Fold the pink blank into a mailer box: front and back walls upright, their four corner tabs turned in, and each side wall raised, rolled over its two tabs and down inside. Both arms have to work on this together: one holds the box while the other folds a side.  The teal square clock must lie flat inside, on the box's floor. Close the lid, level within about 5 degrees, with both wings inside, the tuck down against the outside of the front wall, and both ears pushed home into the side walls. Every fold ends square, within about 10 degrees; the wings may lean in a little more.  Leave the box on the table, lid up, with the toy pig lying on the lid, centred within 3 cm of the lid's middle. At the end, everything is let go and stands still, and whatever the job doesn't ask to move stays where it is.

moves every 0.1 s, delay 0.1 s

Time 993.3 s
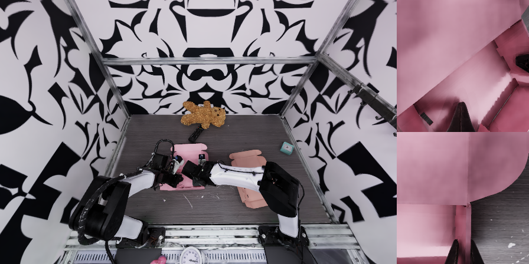C551 R510691328499592538600499504011 L484695329557580520574461445000

R503506495 L493508493496499504500
R502506495 L493508493496499504500
R501506495 L493508493496499504500
R501506495 L493508493496499504500
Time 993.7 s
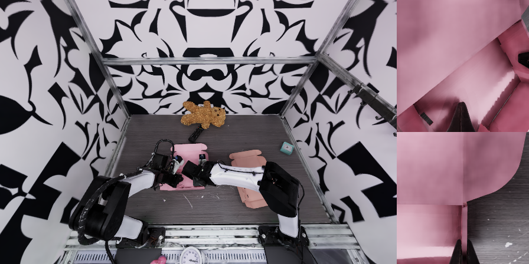C551 R510691328500592538600498504007 L484695329557580520574461445000

R501506495 L493508493496499504500
R501506495 L493508493496499504500
R501506495 L493508493496499504500
R501506495 L493508493496499504500
R501505495 L493508493496499504500
R501503496 L493508493496499504500
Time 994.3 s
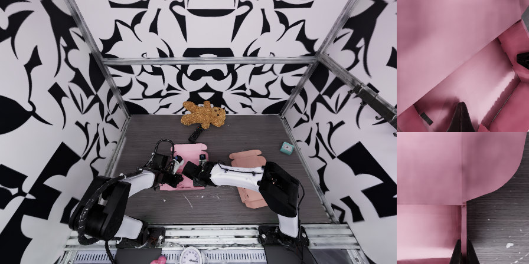C551 R511691327500592538600499503007 L484695329557580520574461445000

R501502497 L493508493496499504500
R501501497 L493508493496499504500
R501501497 L493508493496499504500
R501501497 L493508493496499504500
R501501497 L493508493496499504500
R501501497 L493508493496499504500
R501501497 L493508493496499504500
R501501497 L493508493496499504500
R501501497 L493508493496499504500
R501501498 L493508493496499504500
R501501498 L493508493496499504500
R501501498 L493508493496499504500
R501500498 L493508493496499504500
R501500498 L493508493496499504500
R501500498 L493508493496499504500
L493508493496499504500
L493508493496499504500
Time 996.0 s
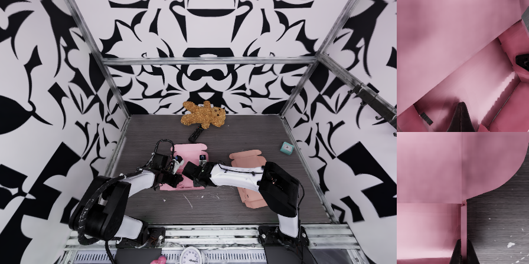C551 R511692327500593537600499503007 L484695329557580520574461445000

L496499495496496504500
L499489496496493504500
L501485495493488505500
R502499503 L505481496491486503500
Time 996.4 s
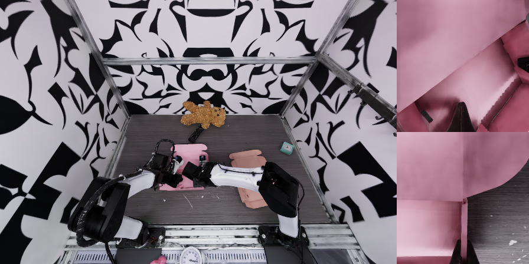C551 R510692325499594535600500504007 L483695327553582520577463449000

R503498506 L512480496488483501500
R504497508503501499500 L517478498486482499500
R504497509503501499500 L520477498487481497500
R504497508503501499500 L520476502489482495500
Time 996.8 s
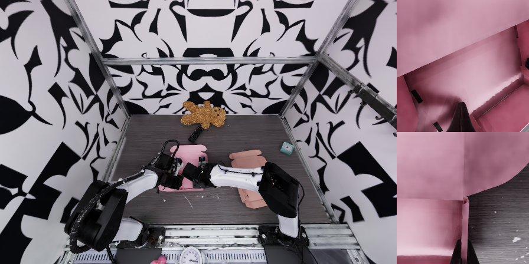C551 R510693324498594533600500505007 L483696321540591509589464470000

R504497507503501499500 L521476508494484493500
R503498506503501499500 L521477509496486491500
R503498506503501499500 L522478508498488490500
R502497506 L522479507498490490500
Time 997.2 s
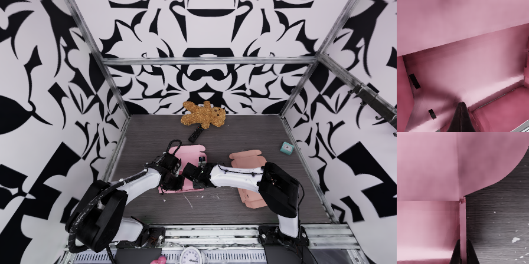C551 R510693324499594534600500505007 L483696318535594505593466489000

R502498505 L523479506498491490500
R501498505 L523479507499492489500
R500498504 L522479509501495489500
R500498504 L522479510502497488500
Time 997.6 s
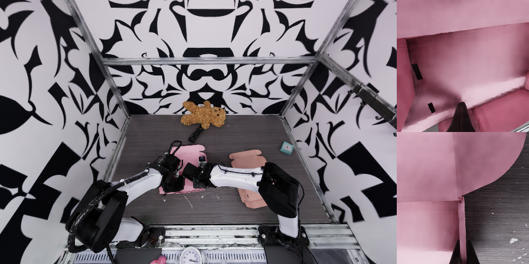C551 R510693325499594535600499505007 L483696317533594504594467498000

R500498504 L522479510503500489500
R499498503 L522479510504501489500
R499498503 L522479510504501489500
R499498503 L522479510504502488500
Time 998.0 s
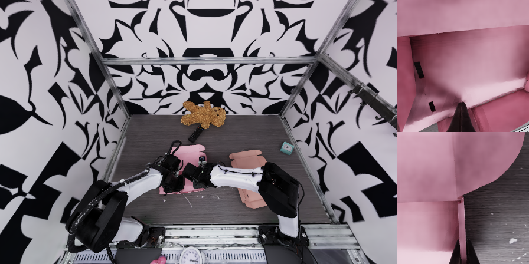C551 R511692325500594535600498505007 L483696317533594504594467501000

R498498502 L521480510504502488500
R497498501 L518483508503502489500
R496499499 L514487506503502491500
R496499498 L509492505503501495500
